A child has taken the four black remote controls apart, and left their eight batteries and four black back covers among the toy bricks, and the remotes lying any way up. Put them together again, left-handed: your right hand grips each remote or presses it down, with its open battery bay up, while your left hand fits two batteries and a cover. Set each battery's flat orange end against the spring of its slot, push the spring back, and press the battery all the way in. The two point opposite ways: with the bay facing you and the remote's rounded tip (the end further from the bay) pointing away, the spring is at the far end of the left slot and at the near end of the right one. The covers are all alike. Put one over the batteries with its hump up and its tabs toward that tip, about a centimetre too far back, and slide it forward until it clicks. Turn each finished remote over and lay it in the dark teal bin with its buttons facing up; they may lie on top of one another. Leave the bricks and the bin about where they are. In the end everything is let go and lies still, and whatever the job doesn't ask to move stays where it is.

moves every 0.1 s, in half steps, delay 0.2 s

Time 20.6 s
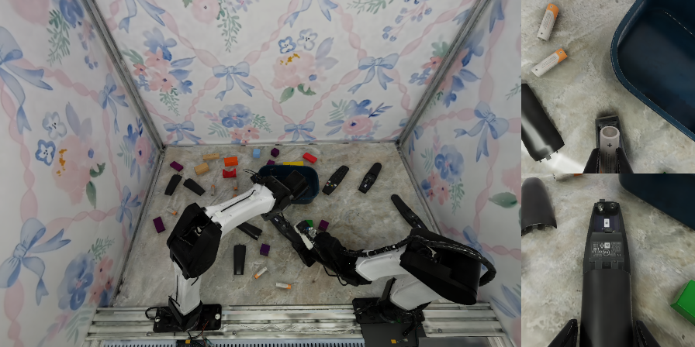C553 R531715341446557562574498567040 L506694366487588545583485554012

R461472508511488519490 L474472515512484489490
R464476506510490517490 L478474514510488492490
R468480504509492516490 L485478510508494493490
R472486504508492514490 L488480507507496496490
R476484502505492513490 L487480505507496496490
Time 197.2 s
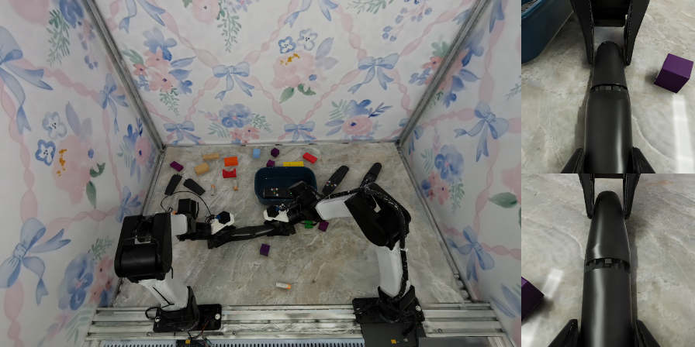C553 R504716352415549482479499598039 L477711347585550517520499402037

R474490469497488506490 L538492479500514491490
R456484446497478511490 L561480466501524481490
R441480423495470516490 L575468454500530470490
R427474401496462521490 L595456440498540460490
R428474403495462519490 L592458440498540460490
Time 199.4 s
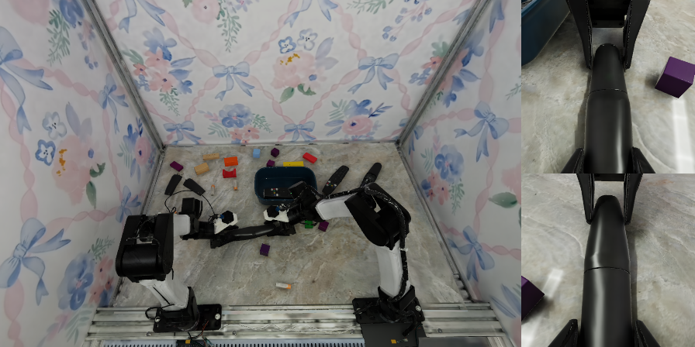C553 R504717352415549482479499598039 L479711347585550516520499402037

L490518494497498511490
L491518496497498511490
L489516497499498510490
L489516497499498510490
L489516497499498510490
L491516496499498510490
L491516496497498511490
L491516496497498511490
L489518497499498510490
L489516497499498510490
R500500500497502499520 L489516497499498510490
R500500500497502499520 L491518496497498511490
R500500500500500500519 L491516496499498510490
R503504496 L489516497499498510490
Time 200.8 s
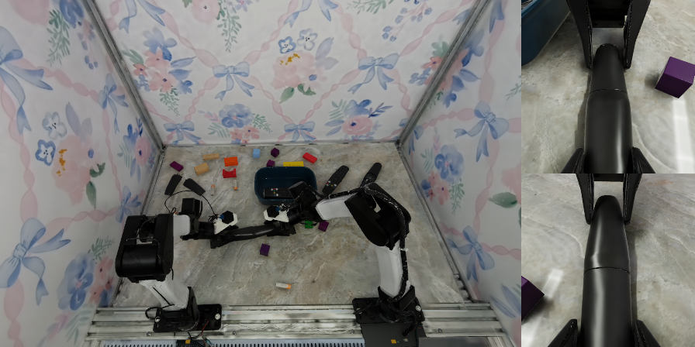C553 R504716353414548483480499598057 L479711347585550517520499402037

R506506494 L489516497499498510490
R506506494 L489516497497498511490
R506506494 L491516496499498510490
R509492495 L489516497499498510490
R514478497497498499500 L489516497499498510490
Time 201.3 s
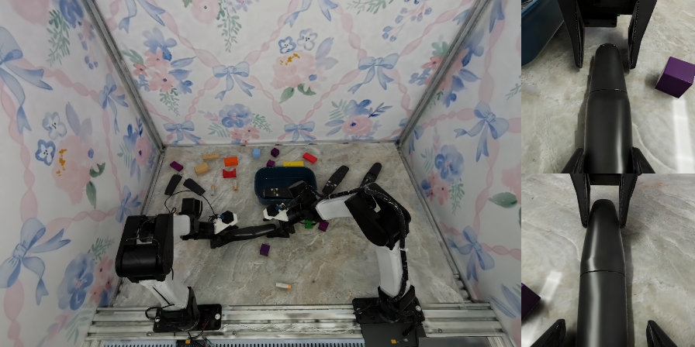C553 R504716353414549483480499598059 L479711347585550517520499402037

R523456501508500507500 L491504496497498511490
R529436507518500515500 L493490495496498509490
R531432503531500524508 L497474495489494504490
R529438502539500529508 L500456496479488500490
R527446499544500533509 L509448495467484491490
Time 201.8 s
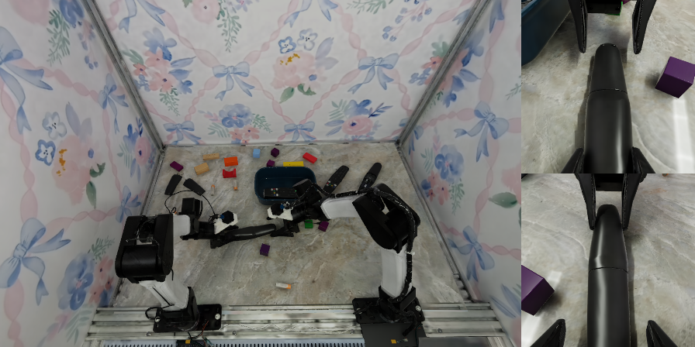C553 R508711353413547484480496598060 L479711347584552517520499402037

R523444501547502536505 L516440496460480481490
R523438503551502538508 L524434498458478473490
R522430506554502539506 L530428500459478468490
R522426506556502540508 L537422500459478463490
R524426505556502540506 L541414504462478460490
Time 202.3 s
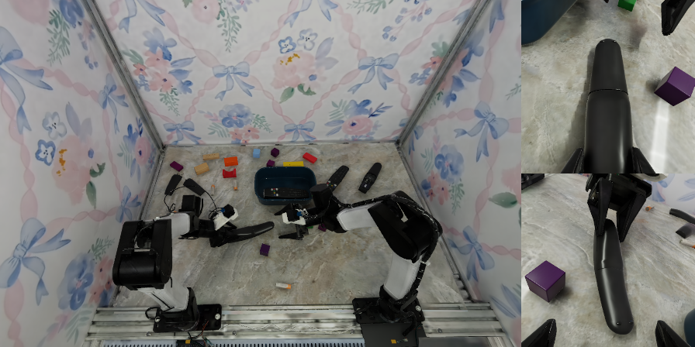C553 R515704350406534494484472594075 L478709347580557516532480408037

R526430502554502536505 L543408508463478459490
R528430501553504537500 L545404507467478457490
R534424499549506535500 L546402509469480456490
R538420499545506532500 L545402507468480454490
R524426505533508523500 L546404504467482452490
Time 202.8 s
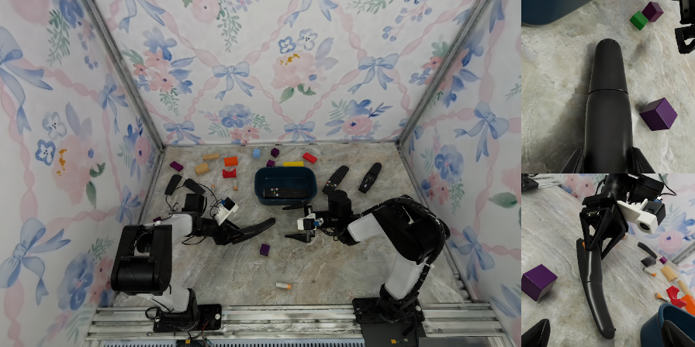C553 R520695349401515502493444582083 L481706347581556515547452426037

R505430509523510517500 L547404502467482452490
R487448510513508511500 L548404501469482453490
R478470510506508506500 L547402502469484453490
R481486511502508503500 L545400503470484455490
R488488516502508503500 L543402503470484455490
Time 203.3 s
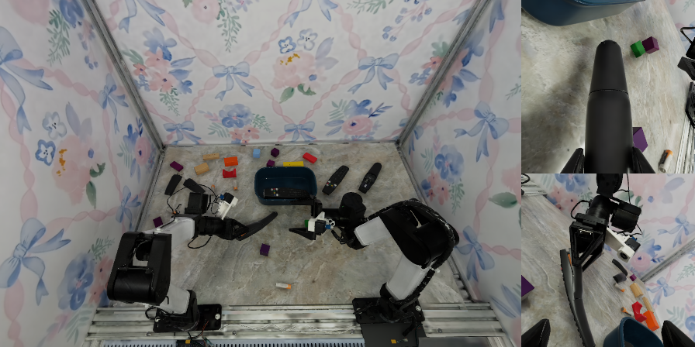C553 R523685349400503505501430572083 L486701348584551519554429455037

R495492519499510503500 L542402502471484457490
R495492516499508503500 L542404502472484458490
R495492516501508502500 L542404506473482460490
R495492516501508502500 L542404509474480462490
R496494514501508502500 L540406505482486467490
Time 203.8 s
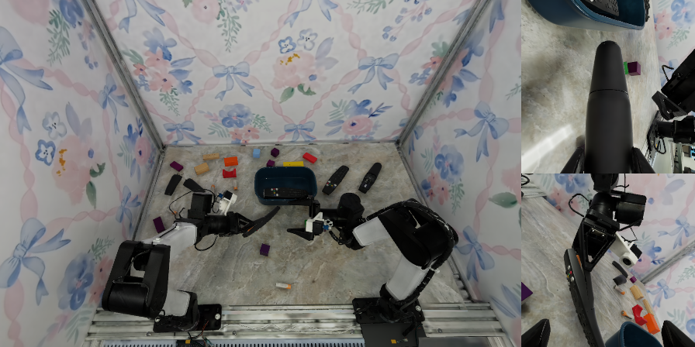C553 R522684349400503506502430572083 L491695349586546524549414486037

R498496508 L536408503492494470490
R499498503 L534412499501502472490
L530416497506506474490
L529416495510508476490
L528414496512510477490
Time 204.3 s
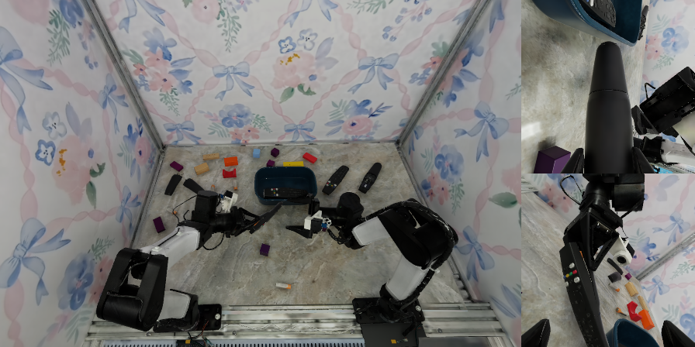C553 R521683351400502509505430571083 L495691350586543527543410506037

L528412493515512478490
L528412496515512478490
L524414498477496467490
L521416500439480456490
L519416501406466447490
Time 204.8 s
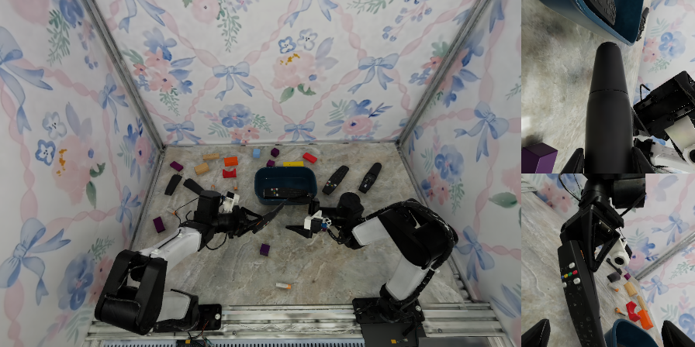C553 R521683351400502509505430571083 L497690349586543527540410516037

L519416501390460442490
L518418499424474451490
L520418498461490462490
L520418498493504472490
L519420496508510477490
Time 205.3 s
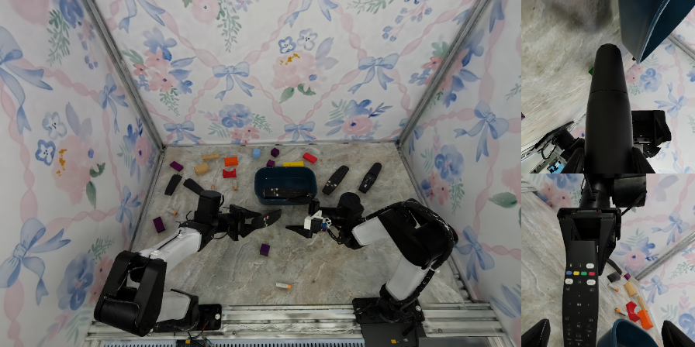C553 R521683351400502509505430571083 L497690350586543527511432572037

L519420496515512478490
L519420496521514479490
L518426495520516482490
L516448491515516485490
L513474486506514490490
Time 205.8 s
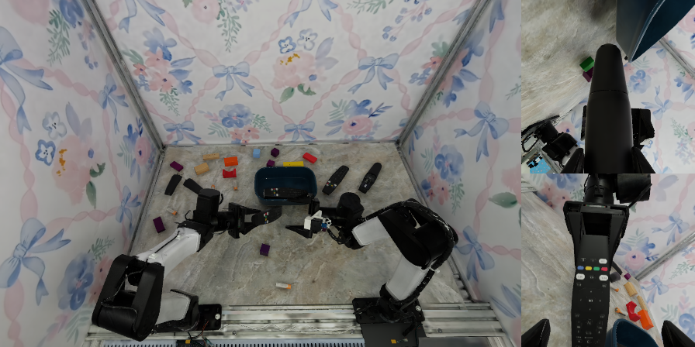C553 R521683351400502509505430571083 L498683351588538530504433574037

L507494484501510493490
L505502488498508497490
L502504492
L500508496
L499510498
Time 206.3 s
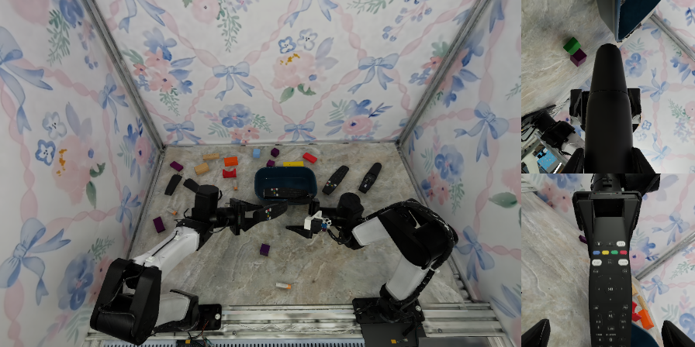C553 R521683351400502509505430571083 L500679350591532526504430571037

L497510499
L497510499
L497510499
L497510499
L497510499
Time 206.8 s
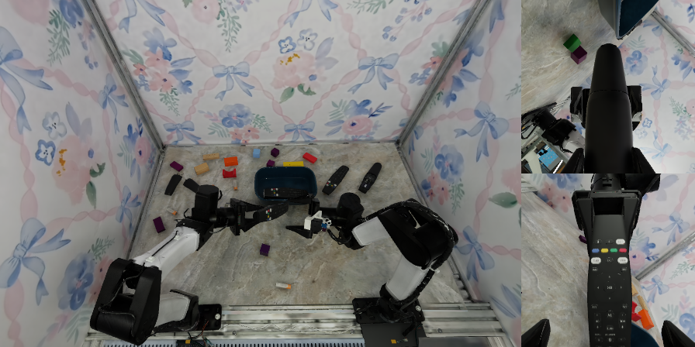C553 R521683351400502509505430571083 L500679350592532525505429571037

L499510498
L499508498
L500506500
hold
hold
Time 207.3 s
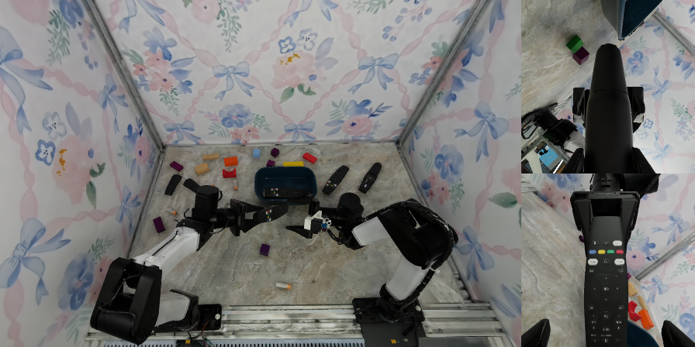C553 R521683351400502509505430571083 L500679349591532525505430571037

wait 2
R481500511500504500500
R464500518500510500500
R455500525500512500500
R468502529499514498500
R475508525497510499500
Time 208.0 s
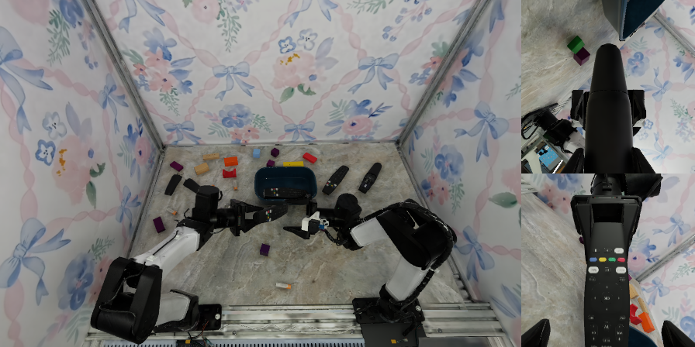C553 R517682350400501510506429570083 L500680349591533525505430572037

R477510517496504497500
R475508512
R475504509499498498500
R477506508
R477508508
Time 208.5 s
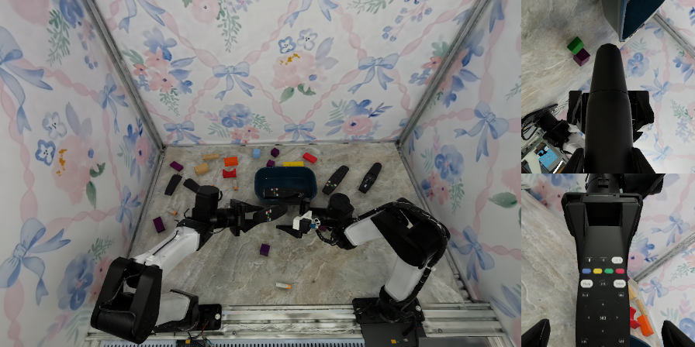C553 R513683351401502511507429570083 L500680350591533525505430572037

R477510508496498497500
R480510509
R485508510
R491510509
R492508511499502498460
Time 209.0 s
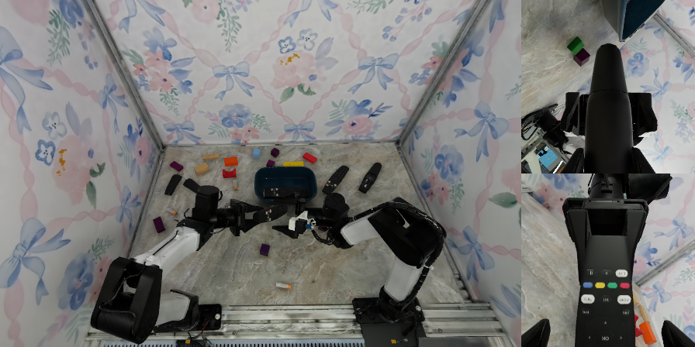C553 R510682350400502509505429570083 L500680350591533525505430572037

R495508512499502498460
R495508512499502498460
R495508512497502499460
R494508510497502499460
R496506509497502499460
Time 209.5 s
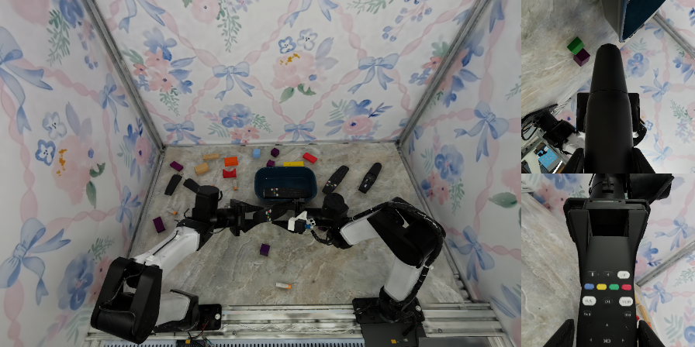C553 R509683350400502509505429570045 L500680350591533525505431572037

R498504508499502498460 L501496497
R498504505 L503496496
R498502505 L503494496
R500502504 L504496495
R500502504 L504496495
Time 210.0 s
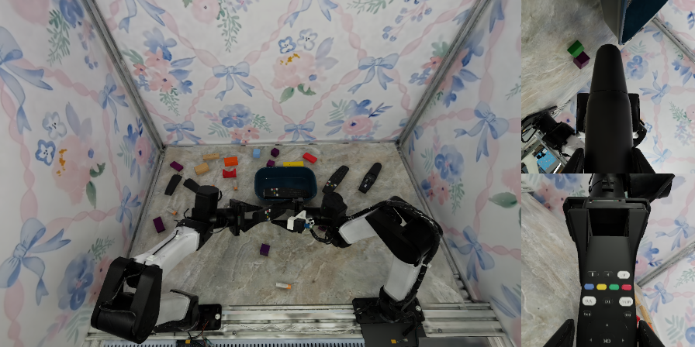C553 R509683351400502508505429570045 L499680350590534526505431572037

R500502504 L504496495
R500502504 L504494495
R500502504 L504496495
R500502504 L504496495
L504496495
R500502504 L504496495
L504496495
L503496494
L503494494
L503496494501502497526
L504494495501502497526
L503494494502502499523
R501488493505496504490 L491504505
R500476488507494508490 L487510510498492505500
R499476487508492507490 L490514510497492504500
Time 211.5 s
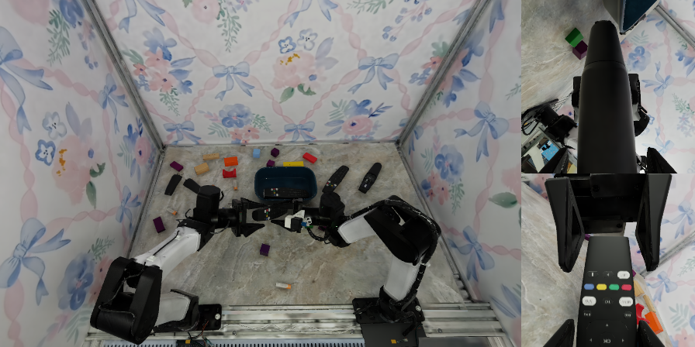C553 R509687353401506513505432573045 L502678348593530522506429570062

R499478487507492508490 L480510502495496503500
R500480488506494506490 L472506495495498503500
R510478492500496500490 L456500490494494506500
R521480497493498495490 L446494484495494507500
R537470505486500487490 L437494485493486516500
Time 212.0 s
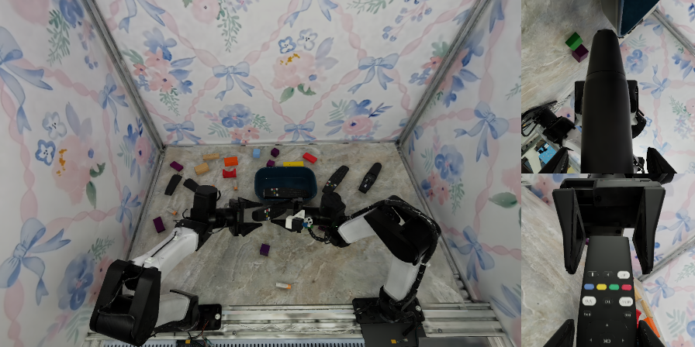C553 R509685352401504510505430571045 L498678349591532525504430572062

R550468511481502483490 L435498486489478522500
R554470516477504479490 L433500487485472527500
R551476517474504478490 L427506488483466530500
R550482516472504474490 L422514491480462534500
R552488515470504475490 L419520490477462536500
